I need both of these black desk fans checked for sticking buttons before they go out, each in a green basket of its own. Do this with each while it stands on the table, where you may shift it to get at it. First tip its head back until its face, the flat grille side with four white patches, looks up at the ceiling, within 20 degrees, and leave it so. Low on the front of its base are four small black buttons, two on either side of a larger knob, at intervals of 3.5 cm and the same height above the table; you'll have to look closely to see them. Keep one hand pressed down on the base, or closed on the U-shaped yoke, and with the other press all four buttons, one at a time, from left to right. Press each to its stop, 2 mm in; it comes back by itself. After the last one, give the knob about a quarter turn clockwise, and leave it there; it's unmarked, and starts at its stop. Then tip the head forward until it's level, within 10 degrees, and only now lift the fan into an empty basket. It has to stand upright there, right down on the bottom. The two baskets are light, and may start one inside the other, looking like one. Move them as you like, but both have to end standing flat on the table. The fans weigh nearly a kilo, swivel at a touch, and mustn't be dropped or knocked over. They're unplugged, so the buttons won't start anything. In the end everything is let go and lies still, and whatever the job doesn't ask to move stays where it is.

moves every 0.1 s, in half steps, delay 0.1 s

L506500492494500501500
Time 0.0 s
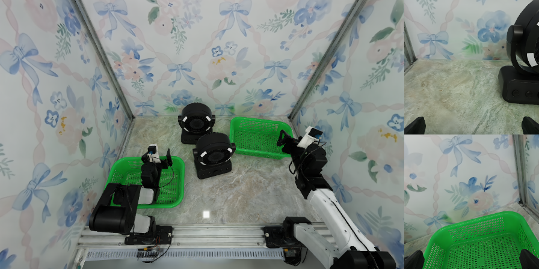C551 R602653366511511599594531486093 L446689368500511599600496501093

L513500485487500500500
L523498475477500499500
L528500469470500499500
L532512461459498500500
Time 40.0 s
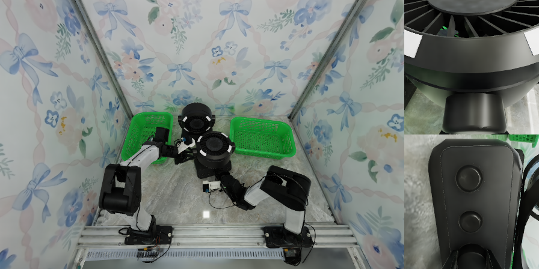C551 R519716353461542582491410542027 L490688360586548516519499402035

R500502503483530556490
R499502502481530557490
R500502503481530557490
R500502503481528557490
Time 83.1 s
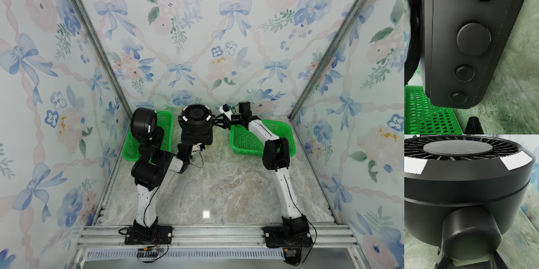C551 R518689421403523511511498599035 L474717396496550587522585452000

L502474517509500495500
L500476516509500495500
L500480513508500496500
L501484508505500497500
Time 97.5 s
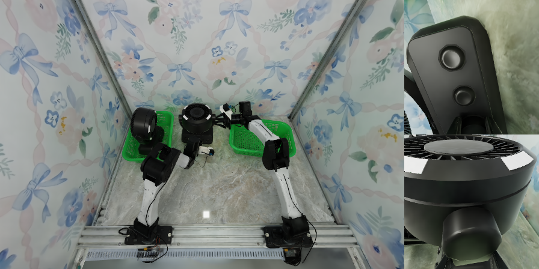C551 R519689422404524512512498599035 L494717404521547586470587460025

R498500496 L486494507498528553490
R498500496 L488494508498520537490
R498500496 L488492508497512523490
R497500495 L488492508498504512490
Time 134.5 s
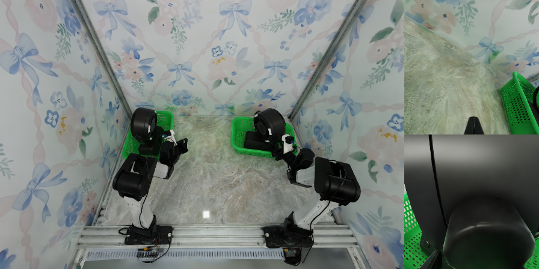C551 R601691385466513593593493535058 L479695390541520589570430484000

R500512503486502507500
R506504484488502505500
R512498463488500505500
R516494449488500505500
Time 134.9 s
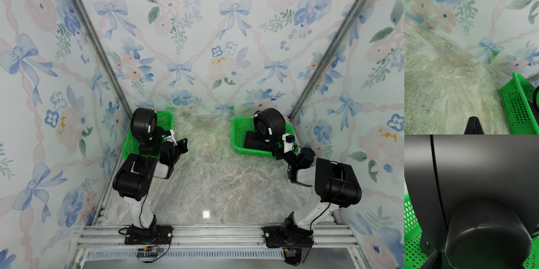C551 R601689385466514593594493535058 L479695390541520589570430484000

R516504443488498505500
R510530446480498509500
R504568454469498513500
R502582457464498515500
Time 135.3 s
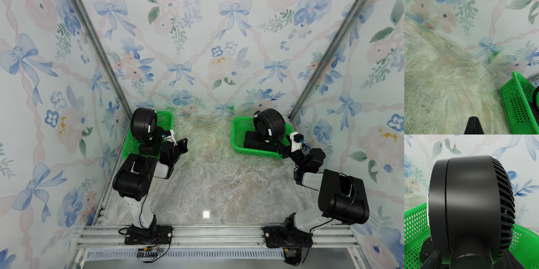C551 R604676380467505594593486533059 L479695390541520589570430484000

R502582463464498515500
R505578463464498515500
R504576464467500515500
R502576463467500515500
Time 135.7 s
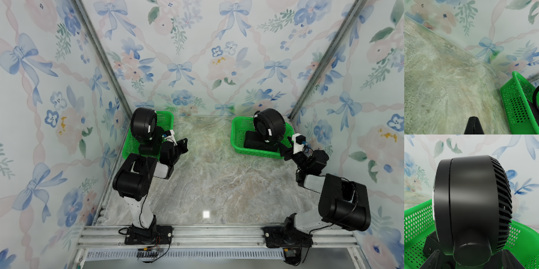C551 R605676377467506594593486534059 L479695390541520589570430484000

R502578463466500516500
R503578468466500516500
R502578473466500516500
R498582477466498516500
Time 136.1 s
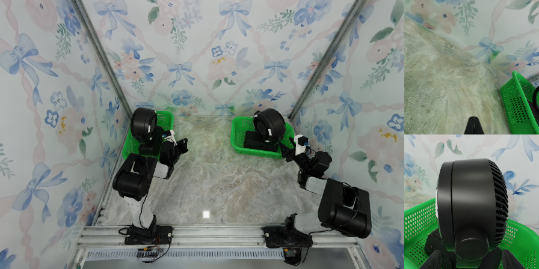C551 R606674375467506594593485534059 L479695390541520589570430484000

R498586480466500516500
R500584482468500517500
R500582482468500517500
R500574484470500514500
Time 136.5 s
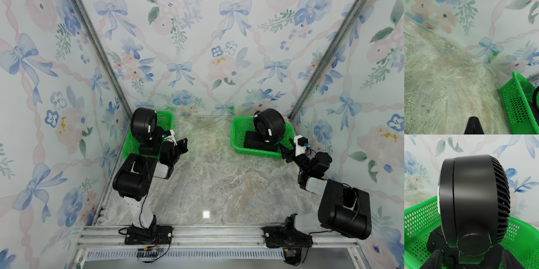C551 R606677373466508594593487534059 L479695390541520589570430484000

R498558490477500512500
R499542494482500509500
R500526497489500507500
R501510498
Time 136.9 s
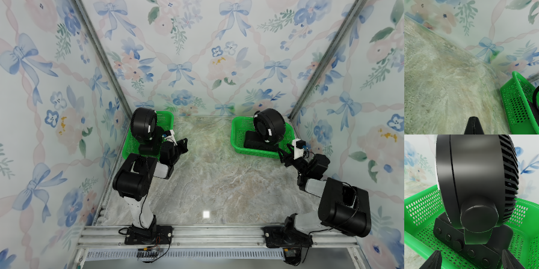C551 R605684372466516593593495535059 L479695390541520589570430484000

hold
hold
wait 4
L504480493
L507460485
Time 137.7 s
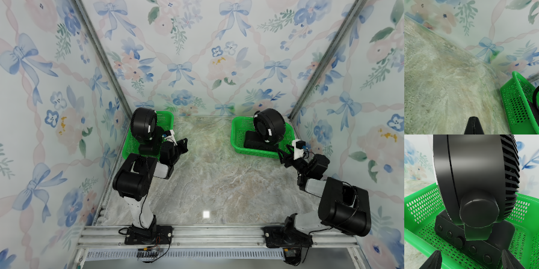C551 R605685372466517592593497535059 L479695390541521589570430484000

L514434473
L515418466
L518432463494498501540
L518454466490498502540
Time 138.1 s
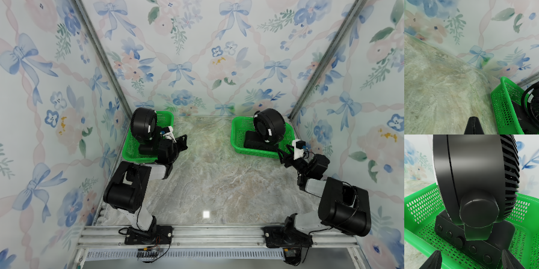C551 R605685372466517592594497535059 L480682387541516590569431481007

L511488480486498501540
L505506491487498503540
L504510498490498500540
L504502501496498499527
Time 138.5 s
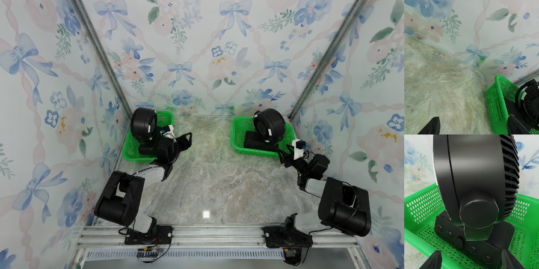C551 R605685372466517592594497535059 L481678384541519589570431483073

L506494502498500499511
L506494502
L507492501
L506492502
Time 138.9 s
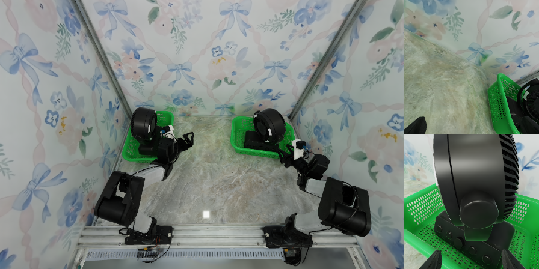C551 R606685372466517592593497535059 L481679384540521589570431484091

L504494501
L500494500
hold
hold
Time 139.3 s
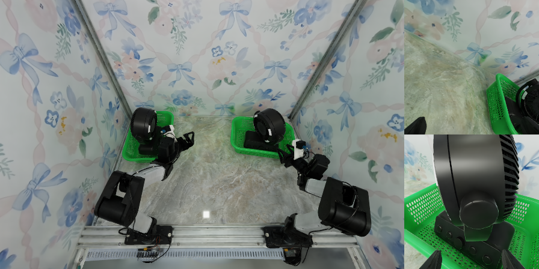C551 R606685372466517592593497535059 L482678384541521589570430484092

hold
hold
hold
hold
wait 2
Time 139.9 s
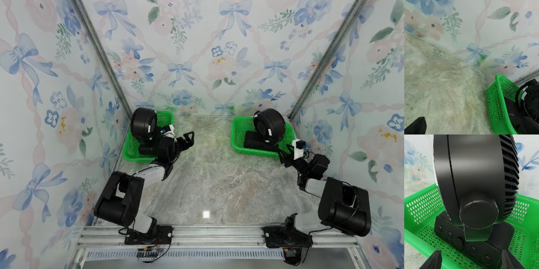C551 R606685372466517592593497535059 L482678384541520589570430484092

hold
hold
hold
hold
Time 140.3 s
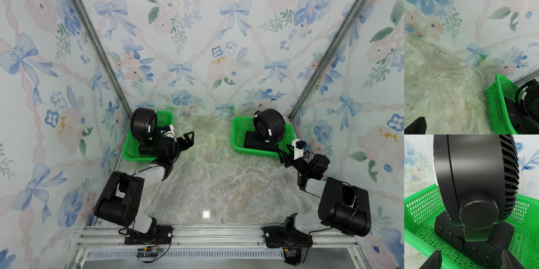C551 R606685372466517592593497535059 L482678384541520589570430484092

hold
hold
hold
hold
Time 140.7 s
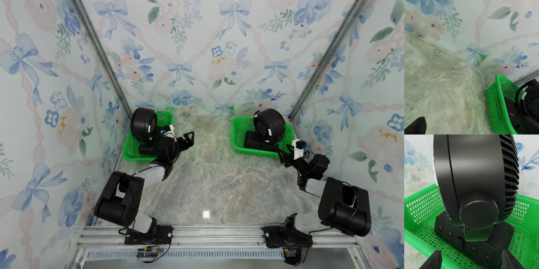C551 R606685372466517592593497535059 L482678384541520589570430484092

hold
hold
hold
hold
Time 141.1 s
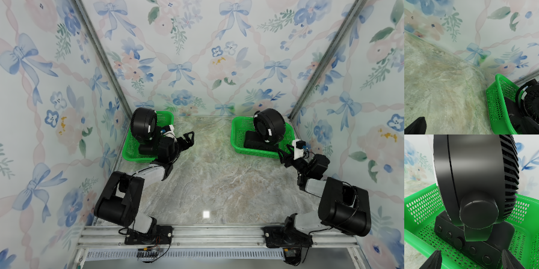C551 R606685372466517592593497535059 L482678384541520589570430484092

done
